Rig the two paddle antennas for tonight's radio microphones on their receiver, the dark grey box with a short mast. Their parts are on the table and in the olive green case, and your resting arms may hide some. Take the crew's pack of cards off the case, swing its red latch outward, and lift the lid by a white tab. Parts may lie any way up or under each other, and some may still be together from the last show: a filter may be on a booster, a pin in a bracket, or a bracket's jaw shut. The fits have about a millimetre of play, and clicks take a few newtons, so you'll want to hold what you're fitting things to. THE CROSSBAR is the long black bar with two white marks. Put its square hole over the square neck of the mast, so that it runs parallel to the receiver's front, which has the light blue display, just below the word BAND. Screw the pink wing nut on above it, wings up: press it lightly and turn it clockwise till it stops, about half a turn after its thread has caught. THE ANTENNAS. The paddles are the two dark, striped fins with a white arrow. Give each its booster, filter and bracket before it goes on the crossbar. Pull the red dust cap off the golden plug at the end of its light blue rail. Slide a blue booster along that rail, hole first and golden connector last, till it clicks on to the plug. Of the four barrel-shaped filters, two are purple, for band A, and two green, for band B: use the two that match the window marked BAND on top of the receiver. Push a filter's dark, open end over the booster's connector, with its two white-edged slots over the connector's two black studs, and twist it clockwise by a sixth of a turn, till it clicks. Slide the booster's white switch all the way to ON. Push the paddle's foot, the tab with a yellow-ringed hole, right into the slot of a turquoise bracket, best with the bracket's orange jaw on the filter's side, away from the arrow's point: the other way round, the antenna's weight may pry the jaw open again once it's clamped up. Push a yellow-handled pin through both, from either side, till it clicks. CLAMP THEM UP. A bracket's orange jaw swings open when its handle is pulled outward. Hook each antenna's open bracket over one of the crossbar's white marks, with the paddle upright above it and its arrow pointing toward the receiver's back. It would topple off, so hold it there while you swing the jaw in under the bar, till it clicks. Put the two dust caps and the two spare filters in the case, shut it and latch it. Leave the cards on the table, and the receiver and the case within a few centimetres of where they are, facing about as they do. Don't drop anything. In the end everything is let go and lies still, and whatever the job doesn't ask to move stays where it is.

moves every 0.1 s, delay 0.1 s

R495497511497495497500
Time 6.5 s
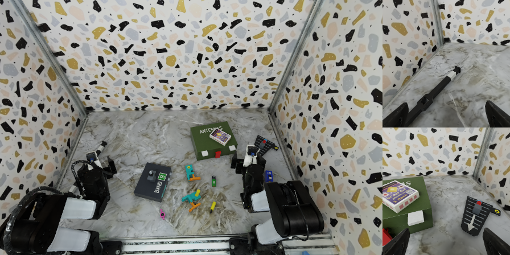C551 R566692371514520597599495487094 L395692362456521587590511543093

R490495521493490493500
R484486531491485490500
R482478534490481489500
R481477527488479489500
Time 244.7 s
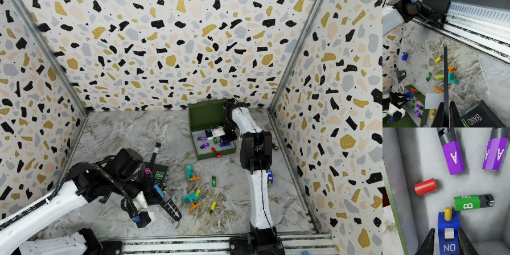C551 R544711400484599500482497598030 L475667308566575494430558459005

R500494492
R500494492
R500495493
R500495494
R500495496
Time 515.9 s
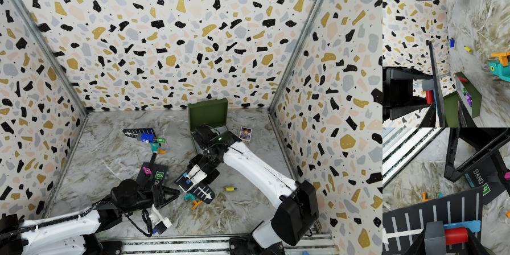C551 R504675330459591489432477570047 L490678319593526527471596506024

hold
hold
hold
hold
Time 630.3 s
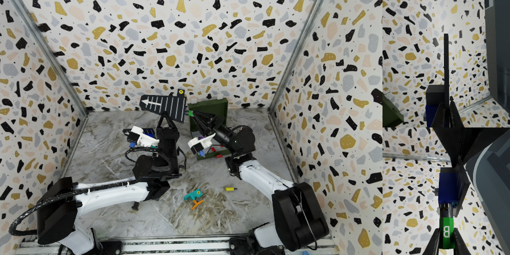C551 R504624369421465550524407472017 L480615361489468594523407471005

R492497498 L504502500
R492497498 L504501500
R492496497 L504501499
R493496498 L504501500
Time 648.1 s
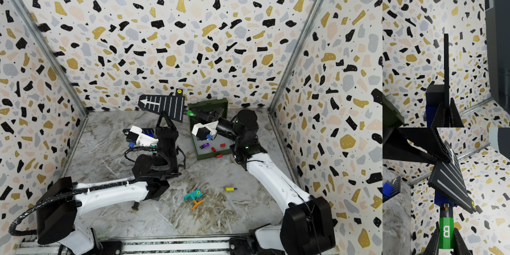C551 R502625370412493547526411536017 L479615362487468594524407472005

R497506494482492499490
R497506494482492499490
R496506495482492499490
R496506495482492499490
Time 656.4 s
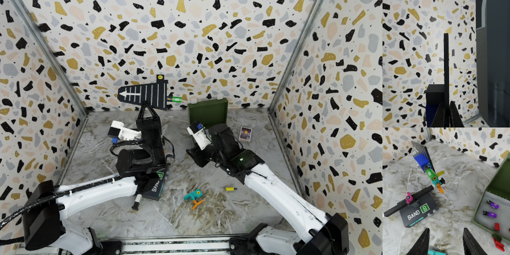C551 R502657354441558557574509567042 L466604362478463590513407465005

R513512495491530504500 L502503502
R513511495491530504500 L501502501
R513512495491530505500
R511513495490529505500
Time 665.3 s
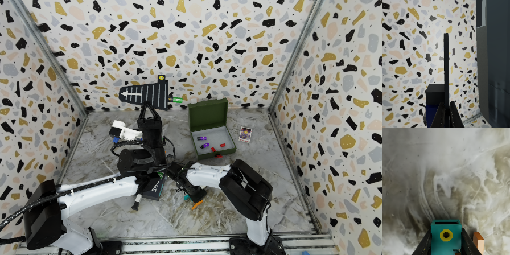C551 R509720334519597513556500417034 L467605362478463590514407465005

R500501500499500500467
R499501500500500500467
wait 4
R499489500 L496495497500502508496
R500477499 L493490494501503517496
R500466500499497502490 L490485489502505523497
R500457500499494504490 L488477485505508525496
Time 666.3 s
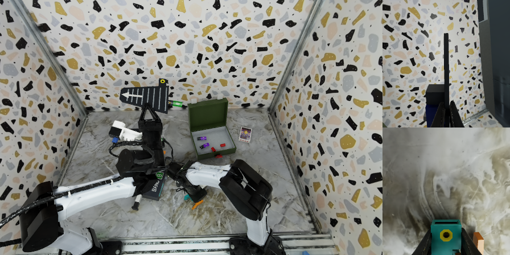C551 R509719334520597512556498417034 L466607362482464592523408468005

R501459500499487508490 L491479483505510526496
R501465499499481511490 L497486483504511528496
R501475498499476513490 L502496484503511530496
R503484496499474513490 L504503483502512530496
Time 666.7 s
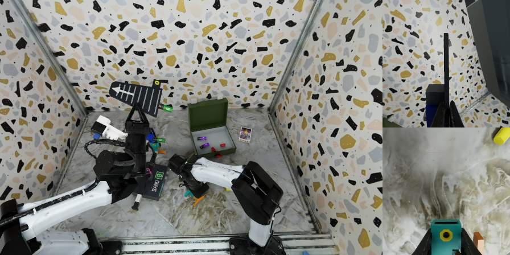C551 R510710335513598512565501424034 L461602357498460592541416464005

R500488497501472514490 L504510482502512530496
R495487500504471515490 L503512480502513529496
R492486502506470516490 L505515480502513528496
R491486504508470516490 L506518480502512527496
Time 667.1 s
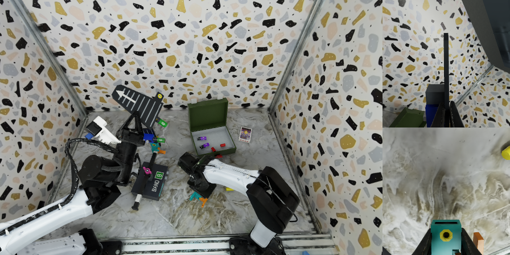C551 R513709333501599510581505441034 L460607352519464591560431460005

R491486504510471516490 L509521481503512527497
R491486504511471516490 L509523481503511527496
R490486504512470515490 L509523482504511526496
R489485506513470515490 L509521482505510525496
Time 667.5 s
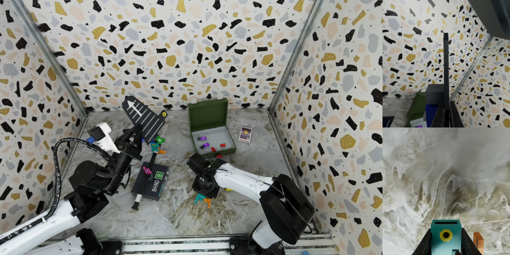C551 R514709332488599512592516464034 L462617347539474588572449453005

R489486506514469513490 L509520483506510525496
R490486505514469513490 L510519483507510525497
R490486504514469512490 L509518483509510524496
R490485504514469511490 L509517484510510523497
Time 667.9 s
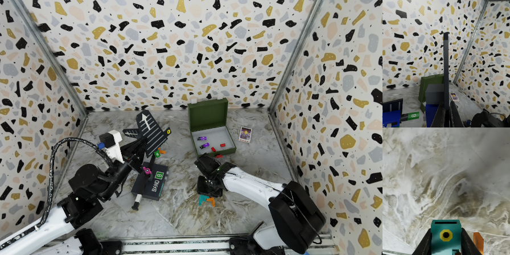C551 R515709332477596514596525491034 L465628343555487583577470444005

R490485504514468510490 L509516484511510523496
R490486503514468510490 L509514485512510522496
R491487502514468510490 L509512485514510521497
R491488501513467509490 L509511486515511520496
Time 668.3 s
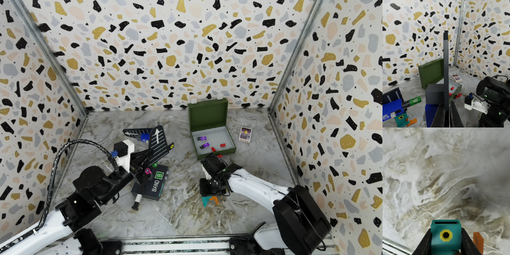C551 R516709332469594512594529518034 L469638339566501575575493434005

R491487501513467509490 L509509487516511520497
R491487500513467509490 L509507487516512519496
R492488499511467509490 L509505487517512518496
R493489497510467509490 L509506488518513518496
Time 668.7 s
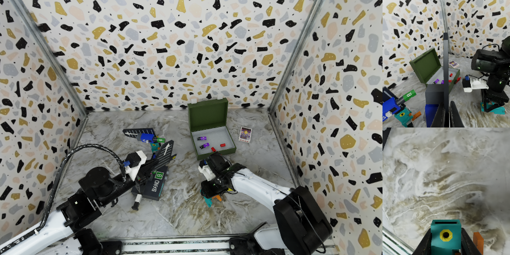C551 R517709332462592508584530546034 L473647334575512565563516424005

R493490496509467509490 L510507489518513518496
R493491495508467509490 L511508490519514518496
R492490495507467510490 L512508490519514517496
R492487496507467511490 L512506490520515516496
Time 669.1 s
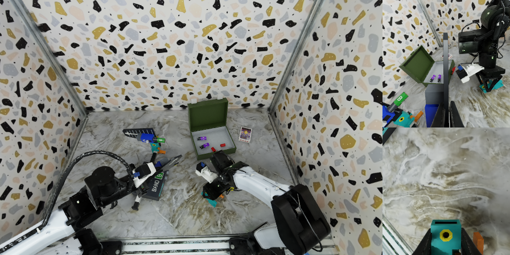C551 R518710330458591500566530569034 L476654330580522555546537419005

R491484498507467513490 L512505490520516514496
R491483498507467515490 L513504490521517514496
R491483497506468516490 L513503489521518513496
R491482495505468517490 L513503489521518512496
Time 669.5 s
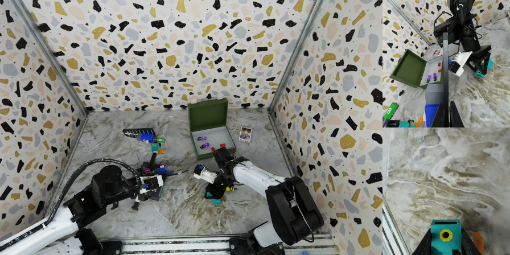C551 R519709330454588490542532585034 L478661327583532545523553419005

R490481496505469519490 L513501487522519510496
R490479496505470520490 L513500487522520510496
R491478496505472522490 L513499486522521509496
R491476495505473523490 L513500486521522508496
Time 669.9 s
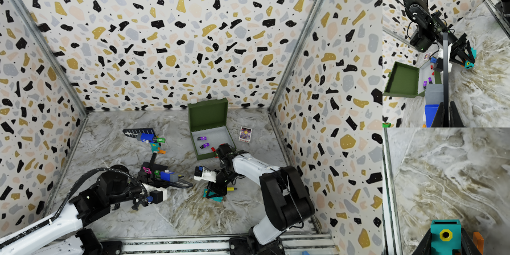C551 R519708330448583478513533593034 L481668323585541533498566425005

R490474496506475525490 L513499486521523507496
R489473497506476526490 L513497486522523505496
R487471498507478528490 L513495485522524504496
R486470498507481527490 L512492486521523502496
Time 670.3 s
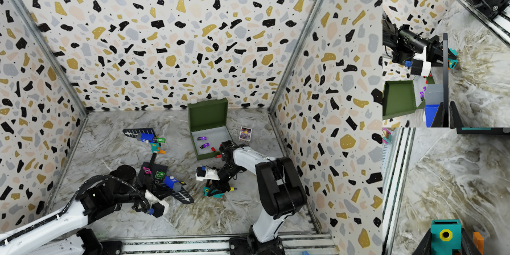C551 R519705331441574468485528595034 L483675318585548520473573437005

R487472497506486523490 L511489490517519500496
R485473495504492518490 L510486493514515498496
R485475494501496514490 L510483494512513496496
R484476494500498511490 L510481496511511495496
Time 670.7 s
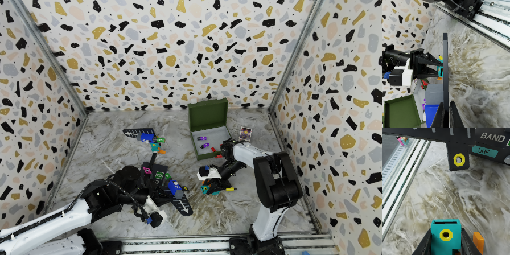C551 R517702332435566464468519593034 L484679314585552511459577451005

R484477495499499509490 L510481496510510495496
R484476495500499508490 L510481497510509495496
R483476494500499508490 L510482497509509495496
R484476494499500508490 L510481498508508495496
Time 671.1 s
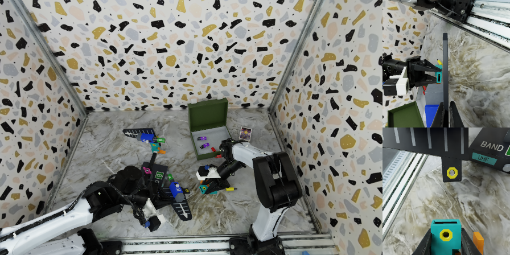C551 R515701332433564463465517592034 L484680313585553506454579459005

R487477496499500507490 L509481499507506495496
R489478497500501507490 L509479501506504494496
R490479497500501507490 L509479502505503494496
R491480496499501506490 L509478502504503494496
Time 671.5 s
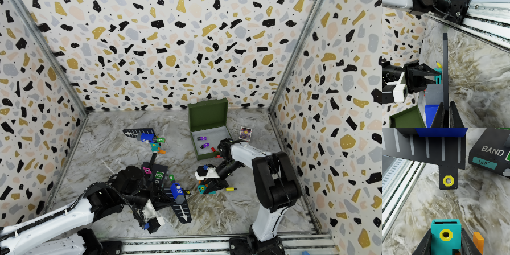C551 R513700331433564462464517592034 L484681312584554504451579463005

R491480496499501506490 L509478502504502494496
R492482496499501505490 L507481502504502494496
R494487498499501504490 L504489501503501496496
R497493499 L502493501502501497496
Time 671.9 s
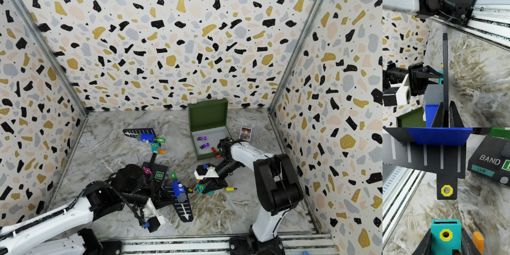C551 R512696330430561463464515592034 L486677312586551503453581466005

L502494502502500498496
L502495502
L501496502
R501502501 L500497501
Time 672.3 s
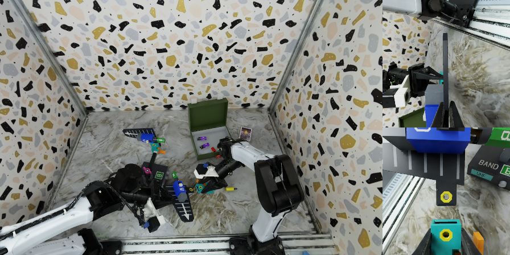C551 R511694330429559462464516592034 L486676312587550503454582467005

R501502501 L500499501
R501502501
R501502501
R501502500
R501502500
R501502500
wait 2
R497501499
R495501498500500498490
R493501498
R492499498
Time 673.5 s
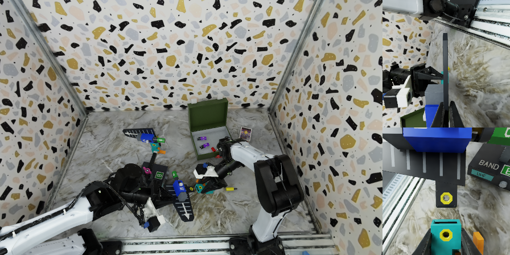C551 R510694330429559462464516592034 L487675312587549504455583467005

R492497499
R493496499
R495496500
R497496501
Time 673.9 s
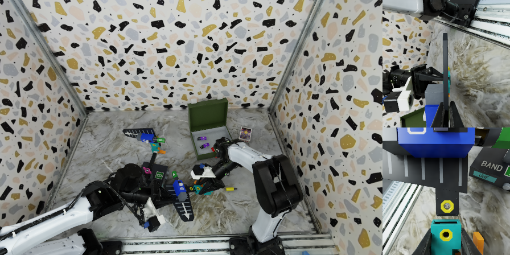C551 R508694329430560461464518592034 L487675312587549504455583468005

R498496502
R499497502
R499497501
hold
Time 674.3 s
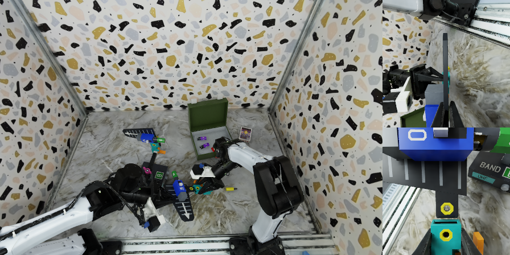C551 R508694329430560462465517592034 L487675312587549504455583468005

hold
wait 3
R499501500
R498501500
R498500500
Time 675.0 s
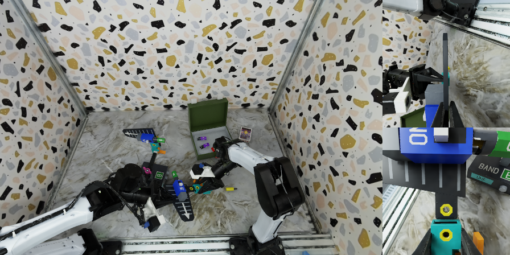C551 R507693329430560463465516592034 L487675312587549504455583468005

R498499500
R498499500
R497498500
R497498500
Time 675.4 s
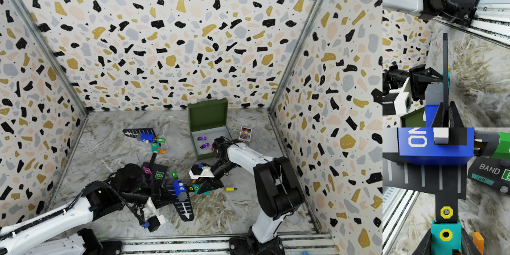C551 R507693329430560462465517592034 L487675312587549504455583468005

R497497501
R497497501
R496497501
R497497501
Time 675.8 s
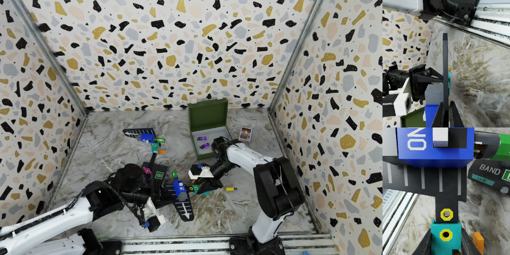C551 R506693329430560462465517592034 L487675312587549504454583467005

R497497501
R498497501
R498497501
R498497501
R498497501
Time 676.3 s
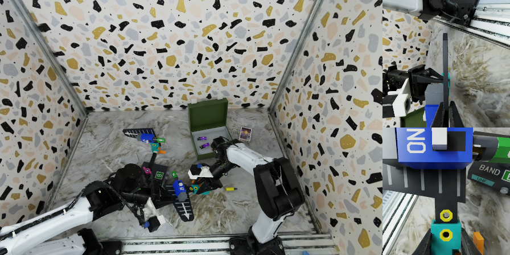C551 R506693329430561462465517592034 L486676312587550504454583467005

R499498501
hold
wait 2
R497498499
R495496498
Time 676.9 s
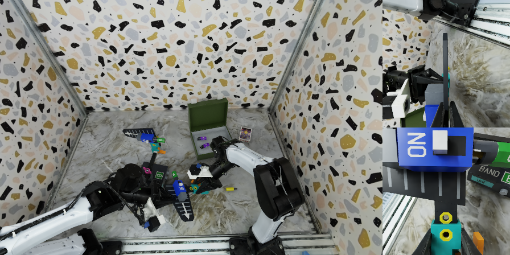C551 R505692329430561462464516592034 L487675312587549504454583467005

R492496498
R491496498
R493497499499500501490
R495498499
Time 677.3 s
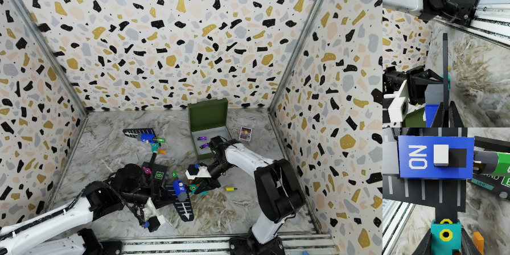C551 R504691328430561462464516592034 L487675312587549504454583467005

R495498499
R495498499
R495497499
R495497499499500503490 L500501500
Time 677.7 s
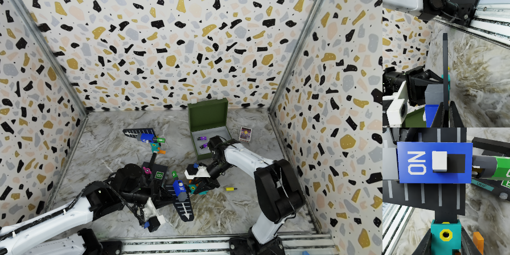C551 R503691328430561462465517592034 L487675312587549504454583467005

R495497499
R495497499
R494497499
R495497499
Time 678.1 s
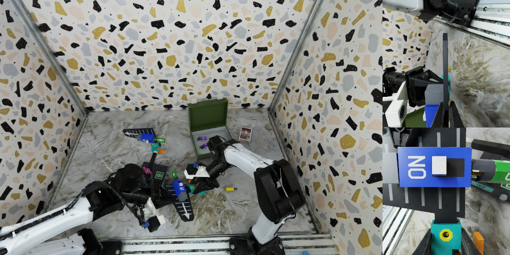C551 R502690328430560462465517592034 L487675312587549504454583468005

R495497499
R496498499
R497499500
R497499500
R497499500
R497499499
R498499500
R498499499
R498499499
R498499499
R498499499
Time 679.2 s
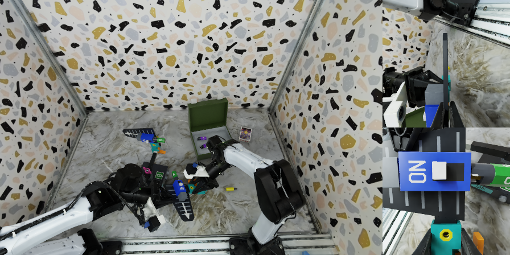C551 R502690328429560462465517592034 L487675312587549504455583468005

R498499499
R498499499
R498499499
R498499499
R499500499
R500501500500500500490 L500500500
L500500500500500500526
L500500501500500500526
L499501500499500500518
R504502501 L498505498
R505503501499501497490 L497506498498500503500
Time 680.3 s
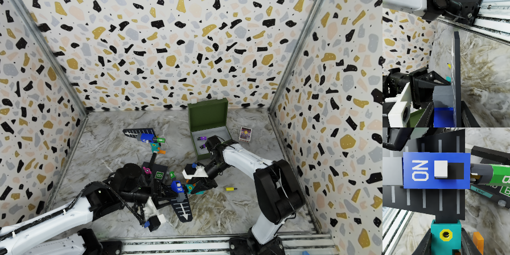C551 R500689328429559462463515592034 L487674313588547505457585470029

R505503501499501497490 L497507497497500503500
R504503501 L497507498497499503500
R504503500 L497507498497500503500
R504503500 L497507498497500503500
R503503501 L497506498498499502500
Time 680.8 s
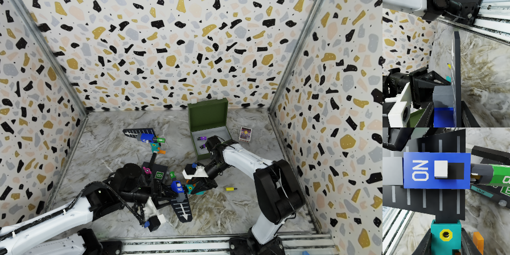C551 R500689327429559461463516592034 L487674313588547505456585470029

R503503501 L498505498
R502502502 L498504499
R502502502 L498504500
R501501501 L499503500
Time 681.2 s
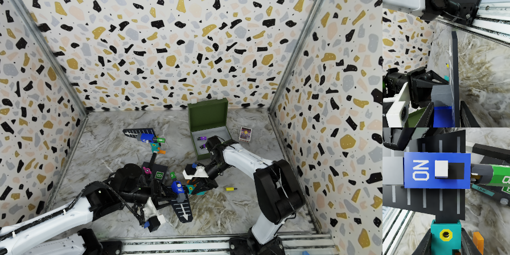C551 R501690327430559461464517592034 L487675313588548505456584469029

L499502500
hold
hold
hold
